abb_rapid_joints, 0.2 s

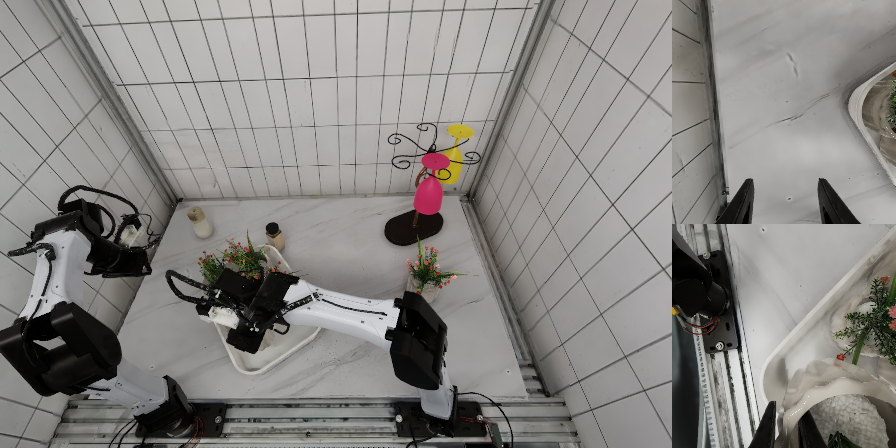R joints 69 108 97 -52 -11 -3, 133 143 169, -1 49 -87, 97 -20 -12, 15. L joints 27 91 88 -74 6 25, 299 436 192, 25 0 -97, 0 -100 0, 42. Camera -133 -94 862, 65 3 -76, 0 -100 -4
T_ROB_R: MoveAbsJ [69.5,108.0,97.4,-51.6,-10.8,-3.2], vmax, fine, tool0;
T_ROB_R: g_MoveTo 14.5;
T_ROB_L: MoveAbsJ [27.4,91.0,88.1,-74.0,6.3,24.9], vmax, fine, tool0;
T_ROB_L: g_MoveTo 42.2;

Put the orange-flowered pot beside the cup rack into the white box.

T_ROB_R: MoveAbsJ [70.2,110.4,87.2,-37.9,-10.0,-0.9], vmax, fine, tool0;
T_ROB_R: g_MoveTo 0.0;
T_ROB_L: g_MoveTo 42.4;
